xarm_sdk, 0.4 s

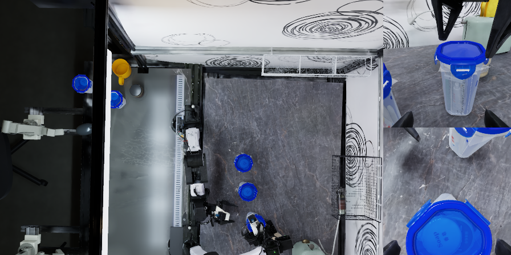R 311 -165 163, -15 31 -94, 86 51 3, 93. L 208 -117 120, 98 -18 -10, -19 -98 -2, 73. Camera 23 256 2016, -1 2 -100, 100 2 -1
right.set_servo_cartesian([311.5, -164.5, 163.3, 178.0, -19.9, 121.1])
right.set_gripper_position(840)
left.set_servo_cartesian([207.5, -117.2, 120.5, -168.7, -84.3, -22.0])
left.set_gripper_position(660)

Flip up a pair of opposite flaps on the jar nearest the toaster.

right.set_servo_cartesian([311.9, -161.4, 155.5, 179.3, -20.0, 121.1])
right.set_gripper_position(850)
left.set_servo_cartesian([235.1, -137.1, 120.6, -160.0, -83.7, -35.7])
left.set_gripper_position(655)
